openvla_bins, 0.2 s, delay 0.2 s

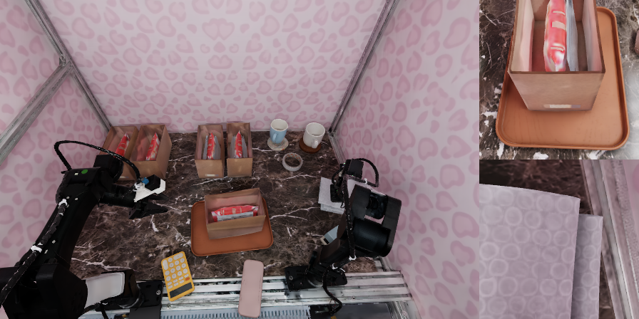R 425 150 937, 35 30 89, 93 -3 -35, 0. L -234 138 710, 77 30 57, 14 78 -60, 39. Camera 881, 1 -61 -79

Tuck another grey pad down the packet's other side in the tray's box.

116 119 115 122 142 133 0 128 128 128 128 128 128 109
